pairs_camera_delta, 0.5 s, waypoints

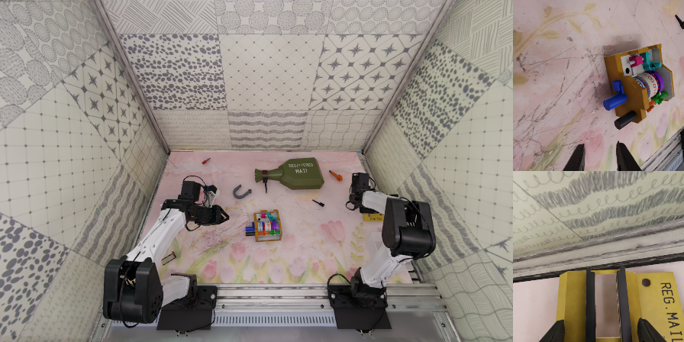R 529 145 938, 72 21 66, -2 96 -29, 56. L -129 186 821, 60 29 75, 80 -23 -55, 26. Camera 882, 0 -63 -77

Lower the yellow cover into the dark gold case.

R: position x=-4 y=+7 z=+5 rotation rx=-1.2 ry=-2.2 rz=-0.3 grip=+1 | L: position x=+0 y=+0 z=+0 grip=-1
